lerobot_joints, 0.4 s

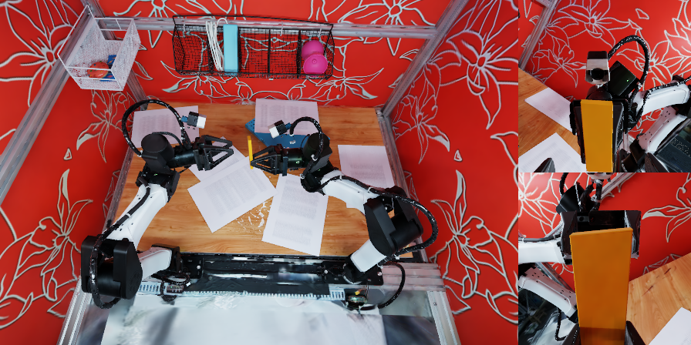R joints 32 95 54 49 -67 41, 267 38 292, -13 99 5, 81 14 -57, 29. L joints -6 69 43 33 71 -42, 280 113 334, 22 -97 5, -81 -15 57, 65. Camera -121 23 939, 47 0 -88, 3 -100 2
{"right_j1.pos": 31.9, "right_j2.pos": 95.5, "right_j3.pos": 54.4, "right_j4.pos": 48.6, "right_j5.pos": -66.9, "right_j6.pos": 41.2, "right_grip.pos": 30, "left_j1.pos": -5.9, "left_j2.pos": 69.3, "left_j3.pos": 42.9, "left_j4.pos": 33.5, "left_j5.pos": 70.9, "left_j6.pos": -42.1, "left_grip.pos": 67}

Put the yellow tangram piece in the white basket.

{"right_j1.pos": 31.9, "right_j2.pos": 95.5, "right_j3.pos": 54.4, "right_j4.pos": 48.6, "right_j5.pos": -66.9, "right_j6.pos": 41.2, "right_grip.pos": 16, "left_j1.pos": -10.3, "left_j2.pos": 71.7, "left_j3.pos": 45.6, "left_j4.pos": 31.8, "left_j5.pos": 66.5, "left_j6.pos": -40.8, "left_grip.pos": 67}
